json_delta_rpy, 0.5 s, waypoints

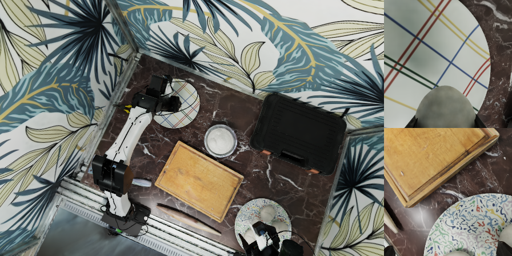R 169 -188 128, 24 46 -86, 77 -63 -12, 90. L 513 307 85, 36 -26 -90, 25 -90 36, 48. Camera 331 141 909, 14 6 -99, 42 -91 0

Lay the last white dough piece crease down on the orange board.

{"right": {"position": {"x": 28.3, "y": 33.1, "z": 16.0}, "rotation": {"roll": 13.3, "pitch": -9.9, "yaw": 4.9}, "grip": 1.00}, "left": {"position": {"x": -47.8, "y": -76.5, "z": 44.0}, "rotation": {"roll": -17.5, "pitch": -4.8, "yaw": -3.2}, "grip": 0.41}}
